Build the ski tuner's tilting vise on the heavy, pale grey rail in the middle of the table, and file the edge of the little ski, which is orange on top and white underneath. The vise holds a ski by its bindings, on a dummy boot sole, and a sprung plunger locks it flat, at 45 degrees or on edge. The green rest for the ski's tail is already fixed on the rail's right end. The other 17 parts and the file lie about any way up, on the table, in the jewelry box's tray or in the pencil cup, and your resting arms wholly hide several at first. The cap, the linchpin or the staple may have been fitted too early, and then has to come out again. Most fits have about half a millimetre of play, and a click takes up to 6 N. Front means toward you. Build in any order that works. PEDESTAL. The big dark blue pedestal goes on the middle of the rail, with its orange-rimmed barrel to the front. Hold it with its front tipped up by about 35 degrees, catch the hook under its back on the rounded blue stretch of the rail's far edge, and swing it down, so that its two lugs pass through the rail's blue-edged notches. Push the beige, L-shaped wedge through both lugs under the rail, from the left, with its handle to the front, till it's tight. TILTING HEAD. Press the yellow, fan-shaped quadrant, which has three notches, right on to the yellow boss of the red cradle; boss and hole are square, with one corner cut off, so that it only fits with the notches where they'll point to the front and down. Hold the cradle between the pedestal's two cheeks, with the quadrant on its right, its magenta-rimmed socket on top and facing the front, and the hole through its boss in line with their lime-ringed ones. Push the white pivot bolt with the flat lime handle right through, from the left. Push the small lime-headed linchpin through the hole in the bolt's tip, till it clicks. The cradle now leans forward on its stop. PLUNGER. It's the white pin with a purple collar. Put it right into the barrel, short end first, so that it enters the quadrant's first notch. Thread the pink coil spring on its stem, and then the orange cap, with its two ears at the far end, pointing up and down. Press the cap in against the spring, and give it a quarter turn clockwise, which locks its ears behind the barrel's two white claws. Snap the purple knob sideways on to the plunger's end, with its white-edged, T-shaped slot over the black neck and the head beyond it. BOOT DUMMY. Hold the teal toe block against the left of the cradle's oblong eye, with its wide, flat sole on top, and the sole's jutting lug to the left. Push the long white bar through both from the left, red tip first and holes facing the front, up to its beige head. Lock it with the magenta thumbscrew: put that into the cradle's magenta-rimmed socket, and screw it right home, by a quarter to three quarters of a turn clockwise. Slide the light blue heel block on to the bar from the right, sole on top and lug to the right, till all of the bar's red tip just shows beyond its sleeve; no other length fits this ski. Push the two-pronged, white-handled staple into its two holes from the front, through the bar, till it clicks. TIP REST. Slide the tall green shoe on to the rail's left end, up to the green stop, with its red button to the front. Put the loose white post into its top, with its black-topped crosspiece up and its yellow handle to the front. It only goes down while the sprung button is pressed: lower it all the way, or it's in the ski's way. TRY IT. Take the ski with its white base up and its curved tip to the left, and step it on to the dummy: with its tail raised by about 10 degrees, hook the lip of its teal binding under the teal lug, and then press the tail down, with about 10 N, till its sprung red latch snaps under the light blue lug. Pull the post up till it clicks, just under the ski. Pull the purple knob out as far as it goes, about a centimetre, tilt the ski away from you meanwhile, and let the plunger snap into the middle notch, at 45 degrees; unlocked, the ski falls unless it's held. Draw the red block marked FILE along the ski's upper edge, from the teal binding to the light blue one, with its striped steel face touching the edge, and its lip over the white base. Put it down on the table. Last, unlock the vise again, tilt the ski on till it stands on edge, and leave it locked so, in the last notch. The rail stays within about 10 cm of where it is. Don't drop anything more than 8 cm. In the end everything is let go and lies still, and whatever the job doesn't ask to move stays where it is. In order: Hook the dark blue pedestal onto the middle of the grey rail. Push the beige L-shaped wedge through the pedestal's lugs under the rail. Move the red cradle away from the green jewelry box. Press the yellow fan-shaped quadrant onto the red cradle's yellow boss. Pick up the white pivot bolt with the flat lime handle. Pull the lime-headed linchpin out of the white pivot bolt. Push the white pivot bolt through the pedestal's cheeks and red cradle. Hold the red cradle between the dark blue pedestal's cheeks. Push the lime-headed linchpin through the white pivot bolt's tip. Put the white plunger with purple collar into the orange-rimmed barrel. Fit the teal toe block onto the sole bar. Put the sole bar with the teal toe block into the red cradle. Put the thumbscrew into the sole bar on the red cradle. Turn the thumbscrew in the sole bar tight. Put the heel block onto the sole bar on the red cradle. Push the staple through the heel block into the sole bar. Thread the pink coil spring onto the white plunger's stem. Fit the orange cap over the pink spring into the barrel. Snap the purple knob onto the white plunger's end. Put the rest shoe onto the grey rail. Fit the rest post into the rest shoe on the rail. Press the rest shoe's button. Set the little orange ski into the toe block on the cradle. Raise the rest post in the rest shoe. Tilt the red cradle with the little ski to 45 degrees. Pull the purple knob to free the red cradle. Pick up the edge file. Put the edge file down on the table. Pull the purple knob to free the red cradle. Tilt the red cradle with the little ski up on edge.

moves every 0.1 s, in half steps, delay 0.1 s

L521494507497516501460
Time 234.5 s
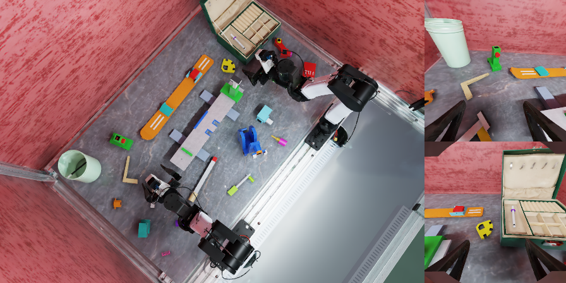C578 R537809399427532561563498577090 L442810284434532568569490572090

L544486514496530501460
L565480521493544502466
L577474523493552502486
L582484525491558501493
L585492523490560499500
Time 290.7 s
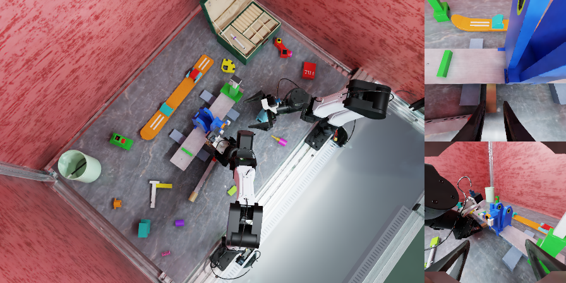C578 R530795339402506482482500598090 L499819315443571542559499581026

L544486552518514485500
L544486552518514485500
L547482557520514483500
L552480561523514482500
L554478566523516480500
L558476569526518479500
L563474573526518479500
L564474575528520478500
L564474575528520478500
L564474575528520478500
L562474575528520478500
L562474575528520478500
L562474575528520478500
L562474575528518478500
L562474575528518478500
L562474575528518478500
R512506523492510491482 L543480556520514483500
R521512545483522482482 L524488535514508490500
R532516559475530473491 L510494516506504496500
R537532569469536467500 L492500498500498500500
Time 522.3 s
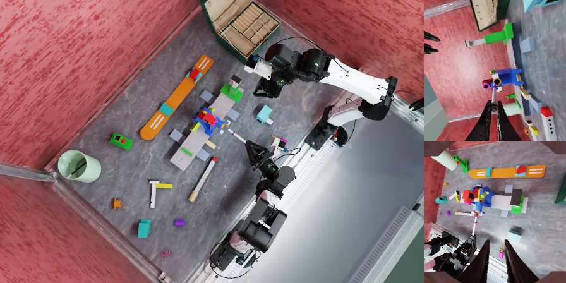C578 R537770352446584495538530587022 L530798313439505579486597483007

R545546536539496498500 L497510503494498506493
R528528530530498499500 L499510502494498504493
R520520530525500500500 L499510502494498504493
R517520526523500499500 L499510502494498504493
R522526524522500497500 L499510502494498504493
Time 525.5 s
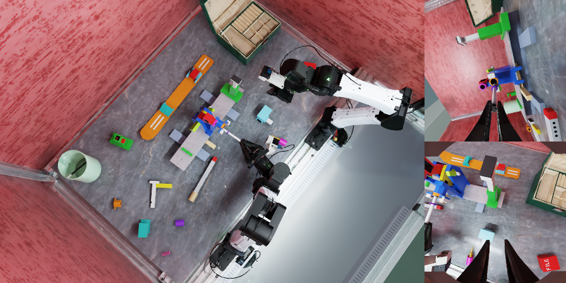C578 R550783359448583519535500594022 L525800315435505576483596480007

L489496520501506498493
L484496522501506498493
L485496520
L496496513
L501496509
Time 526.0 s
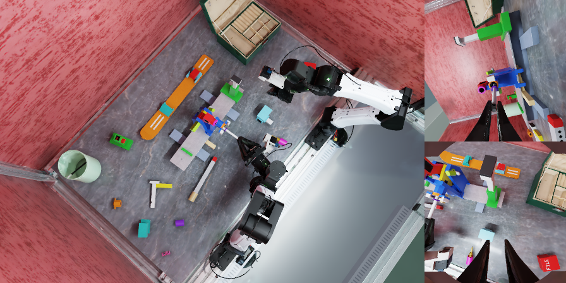C578 R550784359448583519535500594022 L523800318437505577484597480007

L502496507
L502496507
L504496508
L504496506
L505498504
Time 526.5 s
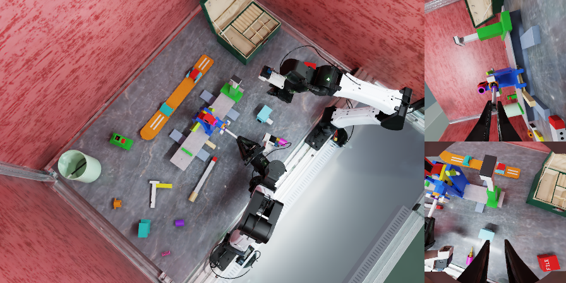C578 R550784359448583519535500594022 L522800318437505577484597480007

L503500503
hold
hold
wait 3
L504502501501498503493
L506502502
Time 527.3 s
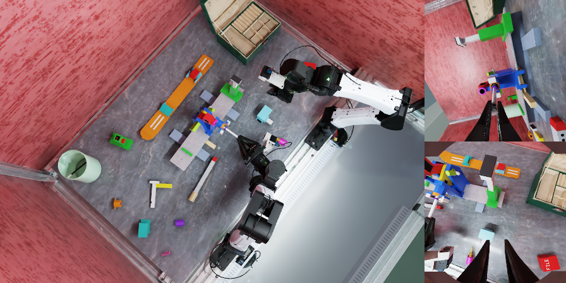C578 R550784359448583519535500594022 L523800319437505578483597480007

L506500502
L502492501
L501492498
L501492498
L501494498
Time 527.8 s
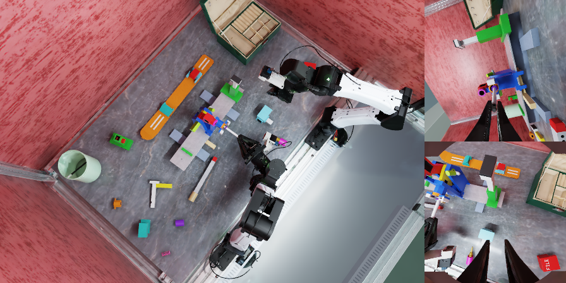C578 R550784359448583519535500594022 L523801319437505577482596479007

L501494498
L501494498
L499496497
L501496498
hold
hold
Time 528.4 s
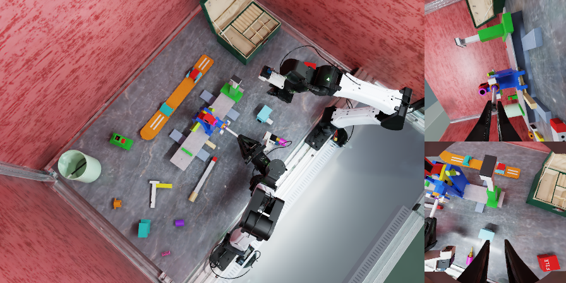C578 R550784359448583519535500594022 L523800319436504577483597481007

hold
L493500502
L488500505
L487500506
L487500508
L487500508
L488500511
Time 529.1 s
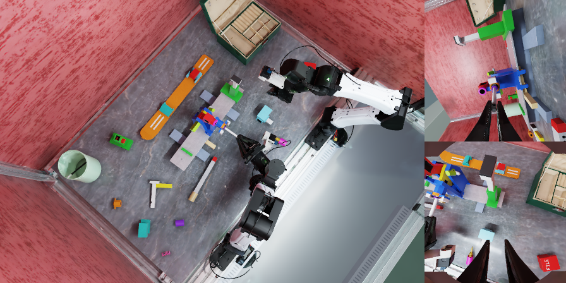C578 R550784359448583519535500594022 L521800319435504576483597481007

L490500511
L489500513
L487502513
L486500512
L486500512
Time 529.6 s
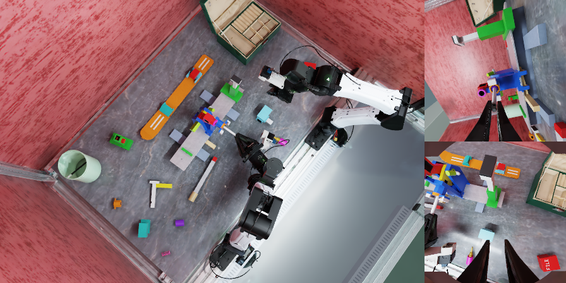C578 R550784359448583519535500594022 L520800321436504577483597481007

L488500511
L491500510
L493500508
L494500506
L494500504
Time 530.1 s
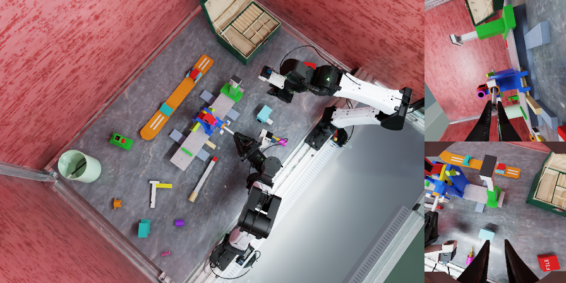C578 R550784359448583519535500594022 L519800322436504577483597481007

L494500504
L494500504
L494500504
L496500505
L497498503
L503498499
L506498496
L509500492
L509500492
L509498492
L502500494
L497498497
L494498498
L494498500
L494498500
L494498500
L494498500
L494498500
L494498500
L494498500
L494498500
L494498500
L502498492
L509498486
L514498482
L512498481
L510498482
L509500484
L502498486
L497498489
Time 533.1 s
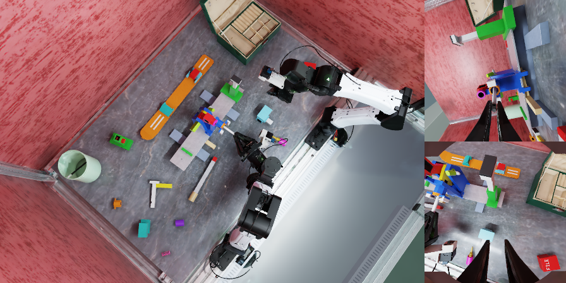C578 R550784359448583519535500594022 L519800321436504577483597481007

L494498492
L494498494
L493498496
L490498497
L490498499
L490498499
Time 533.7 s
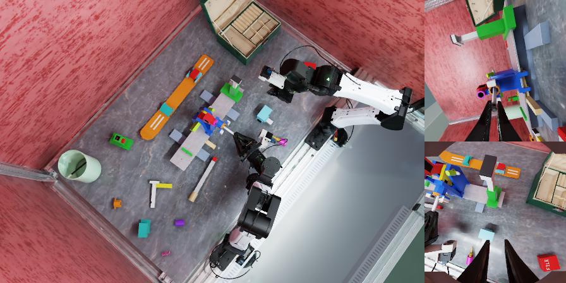C578 R550784359448583519535500594022 L519800322437504577483597481007

L490498497
L490498497
L490498497
L490498497
L490498497
L490498497
L492498498
L492498498
L492498498
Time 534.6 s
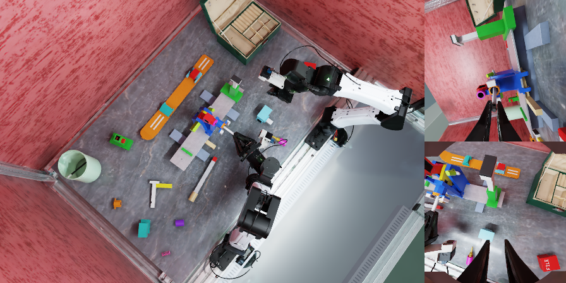C578 R550784359448583519535500594022 L519800322437504578483597481007

L502496492
L511494491
L517494487
L518494489
L514494490
L509494490
L504494495
L499494496
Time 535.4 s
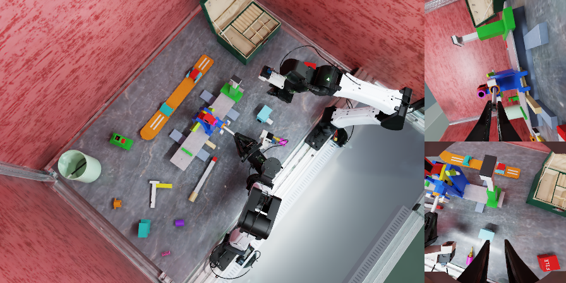C578 R550784359448583519535500594022 L520800321437504578482597481007

L496494499
L494494500
L495494503
L492494504
L492494506
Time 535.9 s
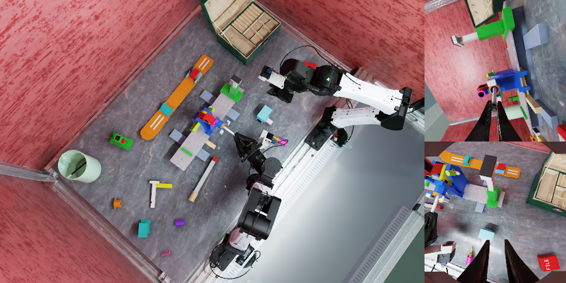C578 R550784359448583519535500594022 L519800321437504578482596480007

L492494506
L494494504
L495494503
L495492503
L495494503
L495494503
L495494503
L497494503
L497494503
L505498497
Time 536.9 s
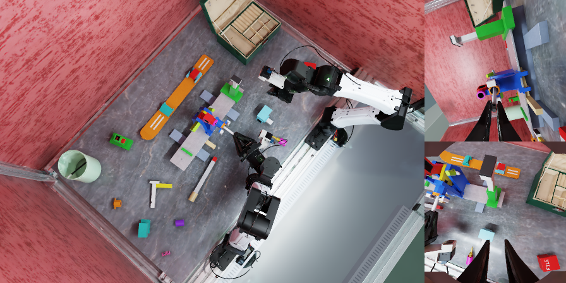C578 R550784359448583519535500594022 L519800322438505578482596480007

L511502491
L516506488
L516506488
L514506488
L512508489
L504506493
L500506494
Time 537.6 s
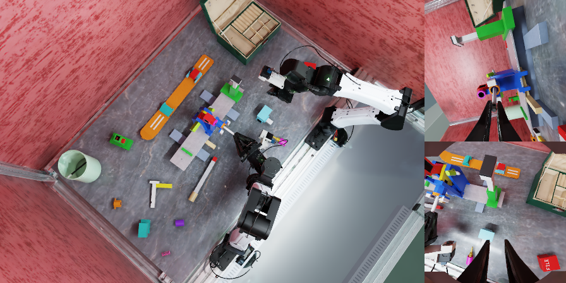C578 R550784359448583519535500594022 L519800321437504578482596480007

L499506496
L499506497
L498506499
L496506501
L496506501
L495506503
L495506503
L496506501
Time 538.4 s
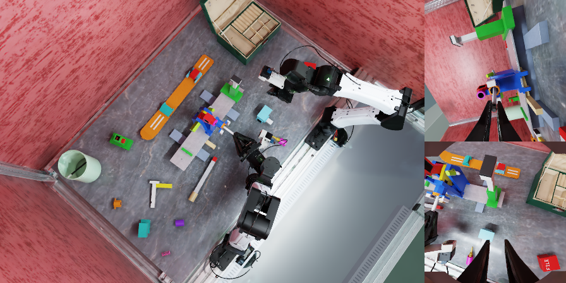C578 R550784359448583519535500594022 L519800322437505578482596480007

L496506501
L496506501
L496506501
L496506501
L496506501
L496506501
L505502497
L513500494
L518498489
L518498489
L516498490
L513500492
L506500494
L502500494
L501500498
L501498498
L500498500
L497498501
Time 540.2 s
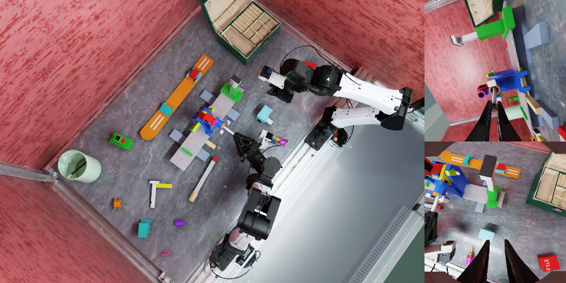C578 R550784359448583519535500594022 L519800322437504578482596480007

L497498503
L497498503
L497498503
L497498503
L497498503
L497498503
L497498503
L497498503
L497498503
L497498503
L508500501
L518504497
L522506497
L525506495
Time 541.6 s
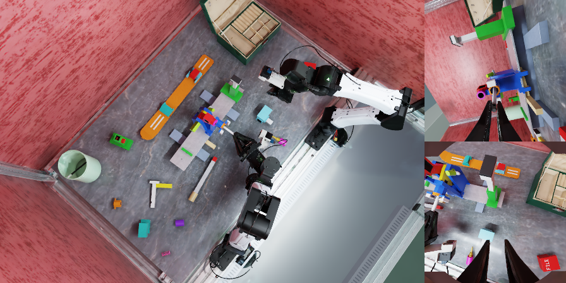C578 R550784359448583519535500594022 L519800322437505578482596480007

L520506496
L518506495
L511506499
L506506500
L504506501
L505506504
L504506506
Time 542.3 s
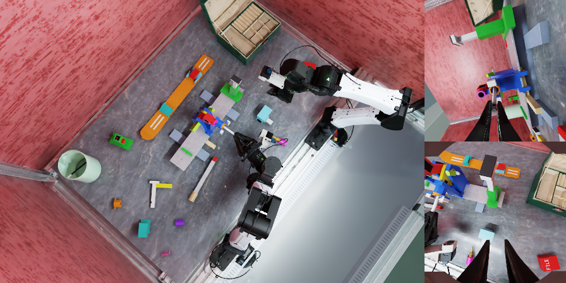C578 R550784359448583519535500594022 L519800322436504577483596480007

L503506505
L502506507
L501506509
L501504509
L499504508
L500504506
L500504506
L500504506
L500506506
L500506506
L500504506
L507504498
L509504490
L514502483
L516502484
L514504483
L511504485
L504504487
